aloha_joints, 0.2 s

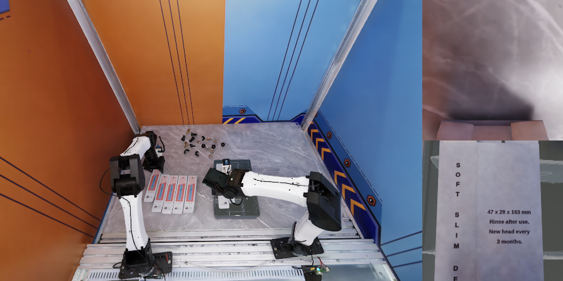R joints 58 95 69 -47 30 58, 255 -53 118, 55 -7 -83, -8 -100 3, 94. L joints 0 133 109 -69 1 8, 429 306 28, -7 0 -100, -13 -99 1, 48. Camera -123 35 847, 67 -4 -74, -10 -99 -3
[0.000, 2.324, 1.897, -1.207, 0.016, 0.144, 0.50, 1.017, 1.657, 1.205, -0.827, 0.525, 1.006, 0.98]

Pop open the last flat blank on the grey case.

[0.006, 2.323, 1.900, -1.202, 0.017, 0.142, 0.37, 0.989, 1.700, 1.171, -0.729, 0.514, 0.965, 0.99]
